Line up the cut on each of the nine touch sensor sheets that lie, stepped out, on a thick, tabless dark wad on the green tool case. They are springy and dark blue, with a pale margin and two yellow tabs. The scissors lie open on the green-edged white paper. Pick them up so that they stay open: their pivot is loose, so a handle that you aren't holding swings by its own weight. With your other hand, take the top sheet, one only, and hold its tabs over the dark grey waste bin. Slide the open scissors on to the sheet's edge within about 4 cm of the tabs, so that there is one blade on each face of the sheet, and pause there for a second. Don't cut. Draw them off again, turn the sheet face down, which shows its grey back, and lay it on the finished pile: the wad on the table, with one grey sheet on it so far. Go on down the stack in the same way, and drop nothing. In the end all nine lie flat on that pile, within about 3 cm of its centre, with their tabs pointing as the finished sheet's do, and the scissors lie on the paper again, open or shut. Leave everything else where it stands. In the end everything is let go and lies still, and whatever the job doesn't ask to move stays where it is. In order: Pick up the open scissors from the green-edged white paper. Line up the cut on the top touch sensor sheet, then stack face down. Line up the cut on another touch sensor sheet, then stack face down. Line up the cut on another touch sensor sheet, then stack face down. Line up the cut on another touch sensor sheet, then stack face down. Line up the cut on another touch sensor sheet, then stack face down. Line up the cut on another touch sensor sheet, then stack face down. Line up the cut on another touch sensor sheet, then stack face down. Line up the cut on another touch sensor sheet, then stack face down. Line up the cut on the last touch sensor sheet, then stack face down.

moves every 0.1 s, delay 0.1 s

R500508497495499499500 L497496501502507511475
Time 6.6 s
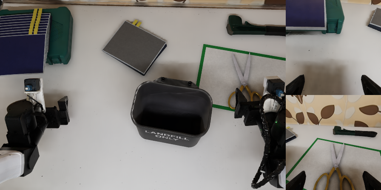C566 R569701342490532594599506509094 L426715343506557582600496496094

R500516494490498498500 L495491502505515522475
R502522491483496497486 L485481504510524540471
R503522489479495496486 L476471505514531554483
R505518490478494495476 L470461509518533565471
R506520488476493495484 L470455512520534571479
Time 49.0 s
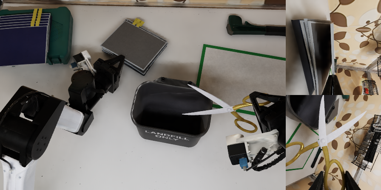C566 R549652312466552579465415540035 L478711374553519583511402515002

L504502505
L503502504501500499517
L503501504501500499517
L503501503501500499513
L503501503
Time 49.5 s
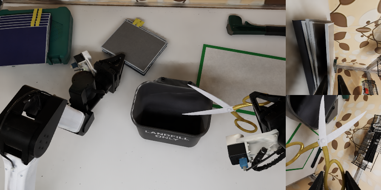C566 R549652312466552579465415540035 L478712375553518583510402515017

L503500504
L503500503
L503499503
L503498502
L502498501
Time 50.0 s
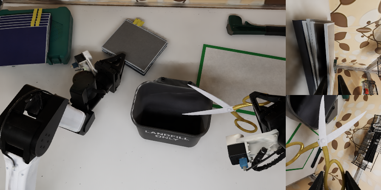C566 R549652312466552579465415540035 L478712375553517583510402514018

hold
hold
hold
hold
L498512497484500509500
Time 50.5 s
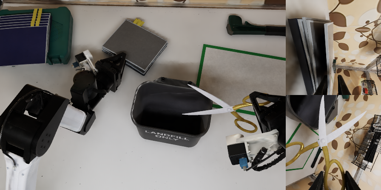C566 R549652312466552579465415540035 L479712375553517583509401514018

L497523493468500518500
L494510491474501518506
L492493488486501515506
L479493469497504524505
L468494454502507534500
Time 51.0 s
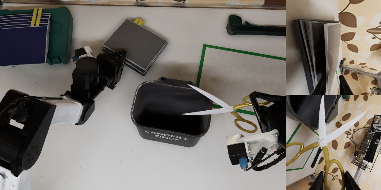C566 R549652312466552579465415540035 L478711375550537578522407530023

L461480447516512550505
L460460452530517561500
L455461465537520568500
L450471474539520572500
L442483484537518575500
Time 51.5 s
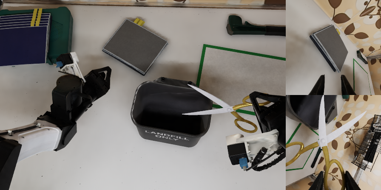C566 R549652312466552579465415540035 L466702357540541582573432499028

L437488489535516577500
L436485493534515578500
L437481495533514578500
L438482496530513580500
L440483496527512581500
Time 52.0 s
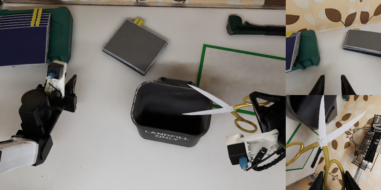C566 R549652312466552579465415540035 L439702355521533592594518472028

L442486498523511581500
L442492499519508581500
L444499501513506576500
L447500503509503571500
L459500506506502555500
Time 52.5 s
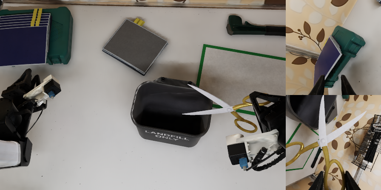C566 R549652312466552579465415540035 L413702356502521598538590480028

L469499510504502540500
L484496515503502523500
L492497516502502511500
L498497516501502504500
L499499515
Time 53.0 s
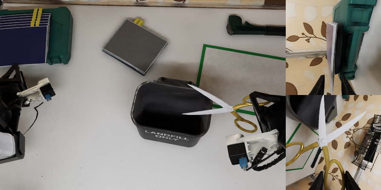C566 R549652312466552579465415540035 L402704362495516599501599484028

L500500511
L500503507
L501506502497501500500
L502508500497501500500
L502508499497501500500
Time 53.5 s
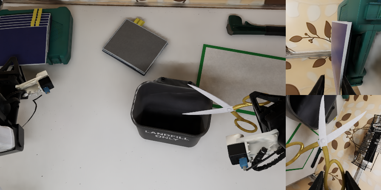C566 R549652312466551579465415540035 L401702366495513599500599487028

L502506499497501500500
L502503499
L502503499
L502503499
L502501499
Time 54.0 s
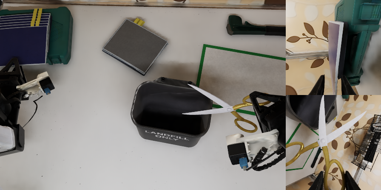C566 R549652312466551579465415540035 L401704366495515599500599485028

hold
L501498499
L501497499
L501496500
L501496500
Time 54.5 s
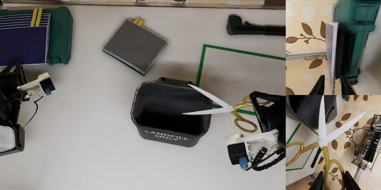C566 R549652312466551579465415540035 L402705366495517598500599483028

L501496499
L500496500
L500498499
hold
hold
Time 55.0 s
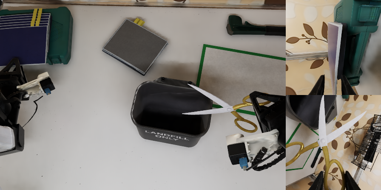C566 R549652312466551579465415540035 L402703366496516599500599484028

hold
L500499499499500500488
L500497499499500500488
L500494499498500500485
L500494500498500499491
L499494501497500499488
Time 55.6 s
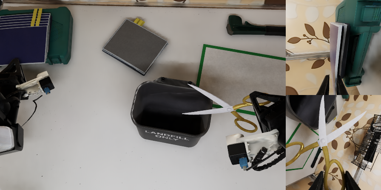C566 R549652312466551579465415540035 L402701366496515599499599485010

L499494502497500499493
L500494503496501499500
L501492504495501498500
L511474501495506498500
L521457497496510498499
